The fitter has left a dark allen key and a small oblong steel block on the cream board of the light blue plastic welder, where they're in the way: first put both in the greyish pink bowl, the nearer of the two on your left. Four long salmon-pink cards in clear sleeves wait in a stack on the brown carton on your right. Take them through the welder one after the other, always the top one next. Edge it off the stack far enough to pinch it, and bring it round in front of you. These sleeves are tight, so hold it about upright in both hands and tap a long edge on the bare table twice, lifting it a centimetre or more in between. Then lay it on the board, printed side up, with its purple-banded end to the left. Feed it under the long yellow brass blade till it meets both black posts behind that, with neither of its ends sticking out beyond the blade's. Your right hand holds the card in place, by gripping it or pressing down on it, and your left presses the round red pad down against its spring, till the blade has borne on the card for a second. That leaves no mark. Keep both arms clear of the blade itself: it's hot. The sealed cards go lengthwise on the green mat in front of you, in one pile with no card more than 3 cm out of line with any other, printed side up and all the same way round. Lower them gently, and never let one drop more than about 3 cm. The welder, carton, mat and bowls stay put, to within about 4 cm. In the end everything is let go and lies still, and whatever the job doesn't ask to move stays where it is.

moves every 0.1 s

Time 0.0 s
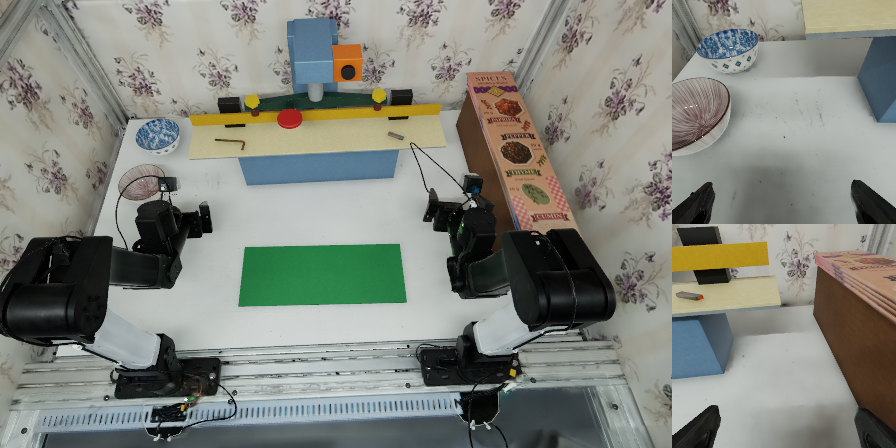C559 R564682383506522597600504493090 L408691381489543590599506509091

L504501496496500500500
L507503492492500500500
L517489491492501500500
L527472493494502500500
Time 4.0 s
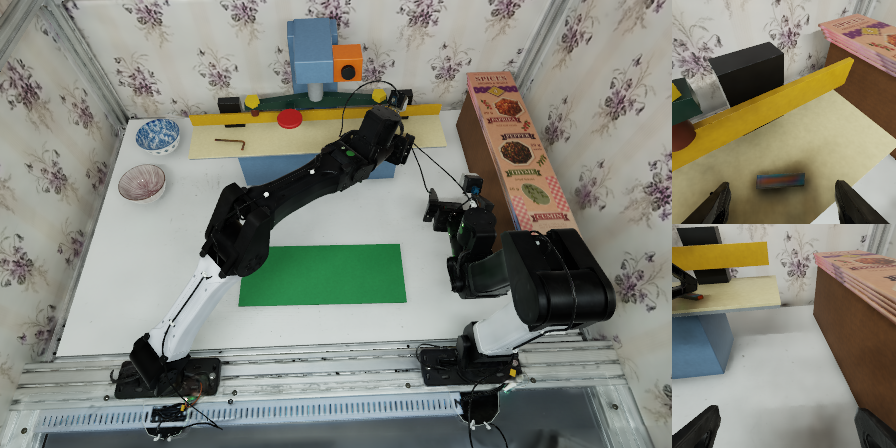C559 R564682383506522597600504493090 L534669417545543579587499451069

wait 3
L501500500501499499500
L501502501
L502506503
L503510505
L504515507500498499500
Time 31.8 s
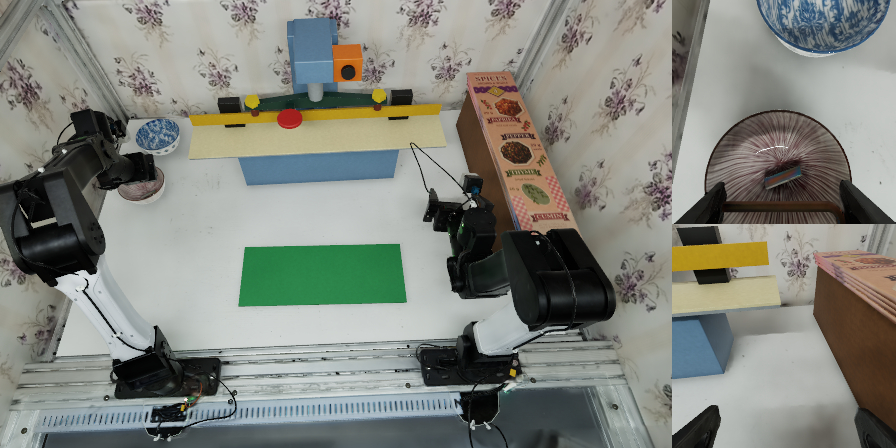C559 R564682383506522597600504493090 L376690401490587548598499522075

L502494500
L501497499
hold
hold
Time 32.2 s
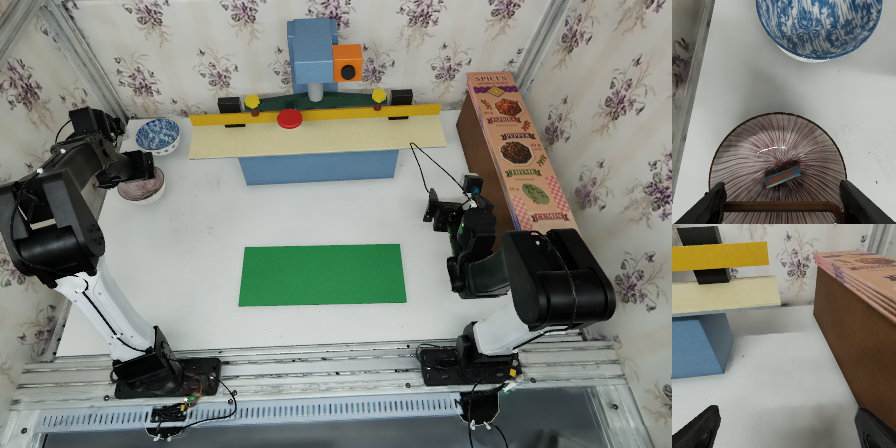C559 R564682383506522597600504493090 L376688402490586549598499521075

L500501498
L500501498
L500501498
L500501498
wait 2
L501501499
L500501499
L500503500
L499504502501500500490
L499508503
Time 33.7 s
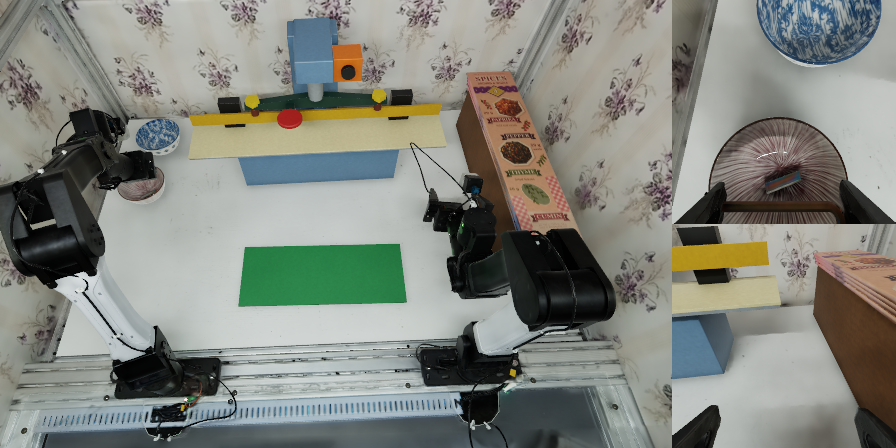C559 R564682383506522597600504493090 L375689402489585551598500521075

L498534500
L498533499497500499490
L499533498496500498490
L500530498496500498490
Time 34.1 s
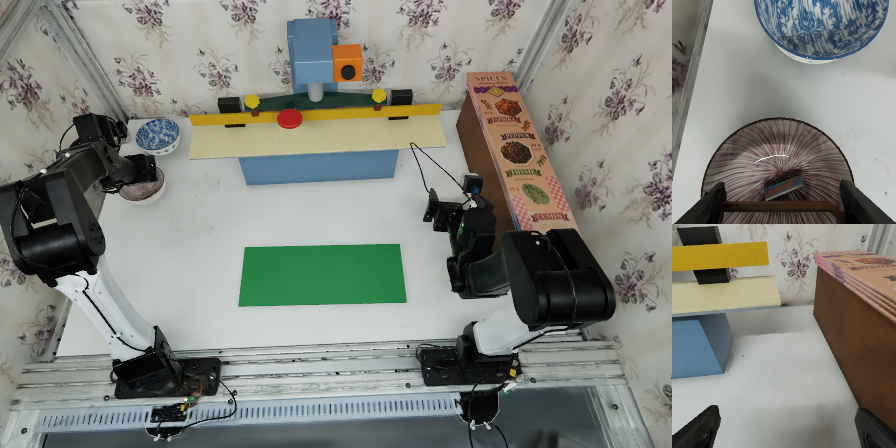C559 R564682383506522597600504493090 L375692403489585552598500521075

L500528497496500498490
L500526497496500498514
L500526497496499498509
L500526497496500498506
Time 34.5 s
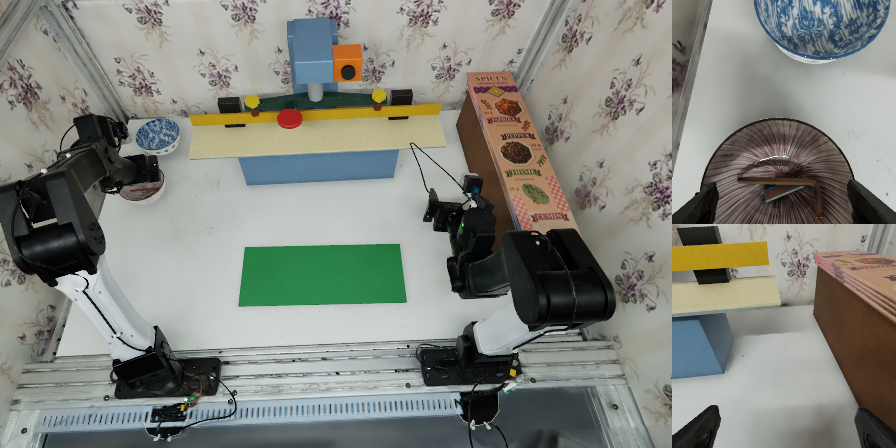C559 R564682383506522597600504493090 L375692403489585552598500521085

L500526497496500498500
L500524496496500498500
L502515497497500498500
L501504499
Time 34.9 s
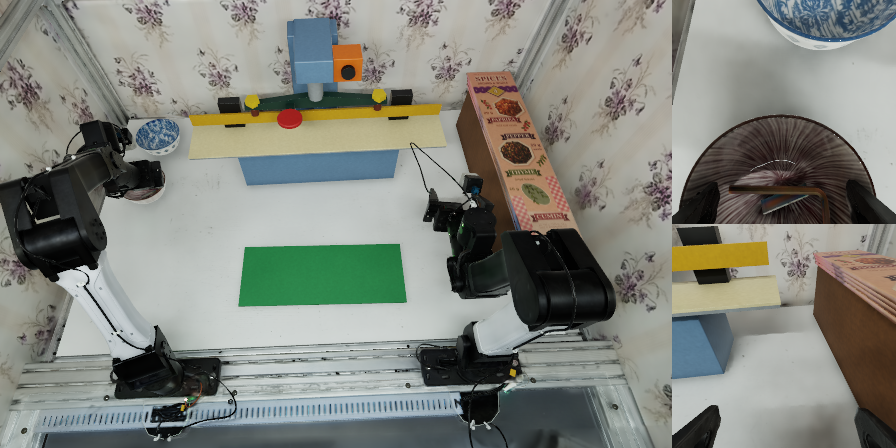C559 R564682383506522597600504493090 L375697403490586550598500521084

L502504498
L502504498
L502504498
L502504498
L502504498
L501504498
L501503498
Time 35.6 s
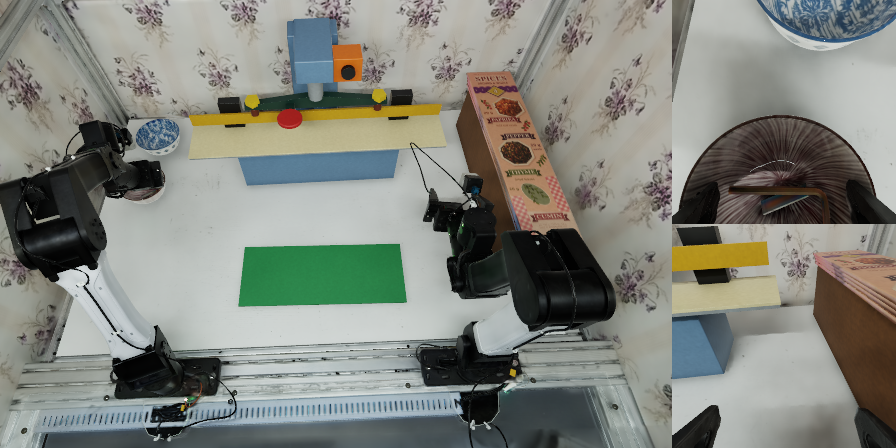C559 R564682383506522597600504493090 L375698403490586550598499521084

L501503498
L501503497
L500503497
L500503497
L500503498
L500503498
R503507500494502498500 L503497491496497498500
R507515500488504495500 L505492484494495495500
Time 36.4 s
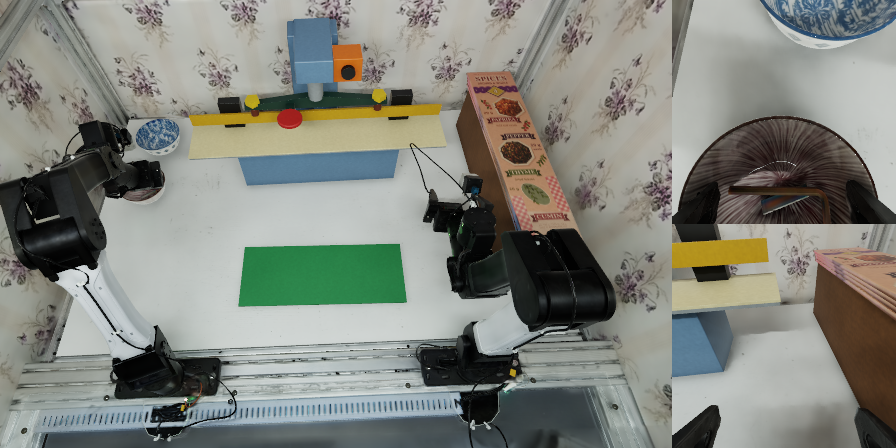C559 R564682382506523597600504493090 L375698402490586550598499521084

R511514503483508492500 L507472478494489492500
R515508507481510488500 L509452473494485490500
R517500511477513483500 L518428470498476486500
R520497513473515480500 L523406473504469485500
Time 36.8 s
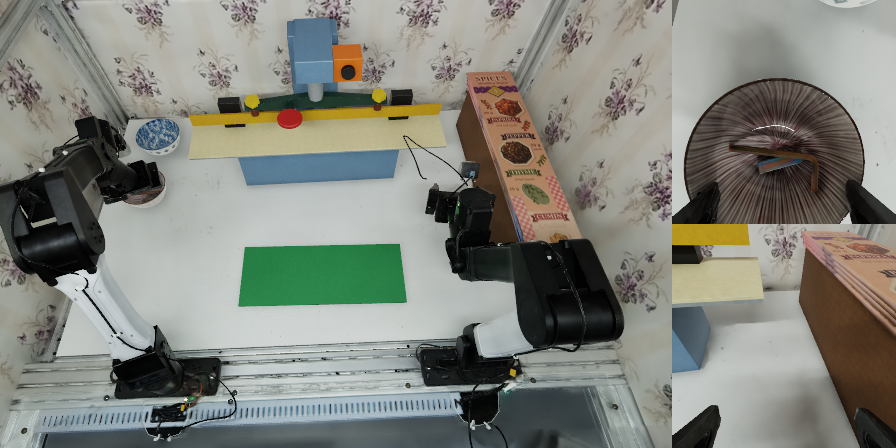C559 R567682387518536592598493484090 L379692393495593537592490537083

R522492515469517477500 L536398478510461484500
R525490514467518475500 L546401480513457483500
R526490514465519473500 L553417478512455481500
R528494513462519472500 L554431476511454480500
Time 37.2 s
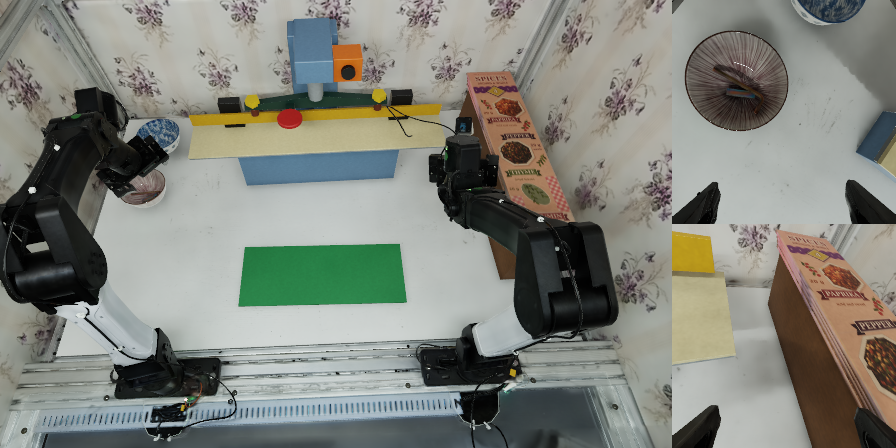C559 R573671399540548578591469472090 L397670386498592540570473566083

R532496515463519472500 L551439476510453479489
R536493518466518473500 L549442476511452480489
R542503512472515477500 L548442477512453480486
R548513505477513481500 L547441477513454481491
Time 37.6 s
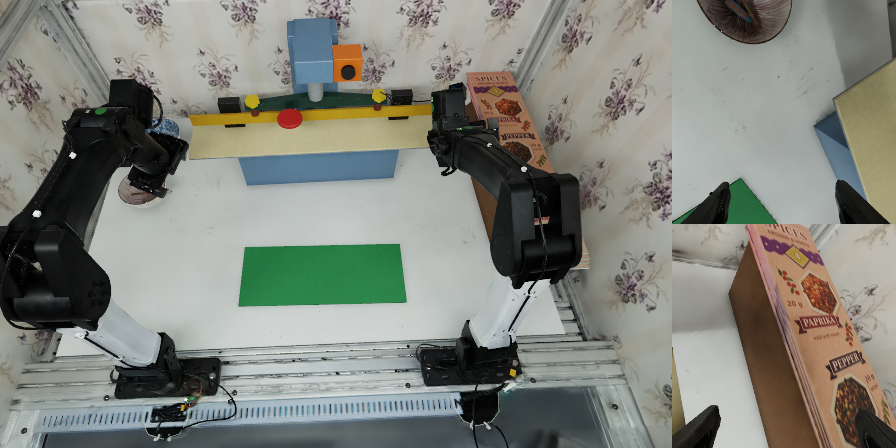C559 R581668410561554558578445470090 L417661379499592539533464587067

R545519494482511486500 L544442480513460483488
R536517494487509490500 L539445482513465485492
R519507496492505493500 L529452488513475489488
R509500498496502495500 L521457492513484492492
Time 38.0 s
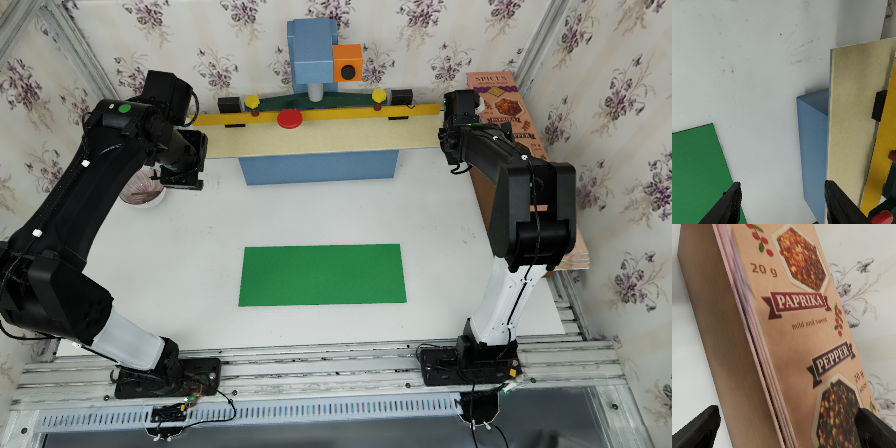C559 R591674409569555546571436471090 L433652374500591541504459591052

R504497498497501496500 L508463496513489496495
R504497498497502496500 L500466499513493498500
R504497498498502497500 L495468501512495499500
R504497498498502497500 L495468501512496499500
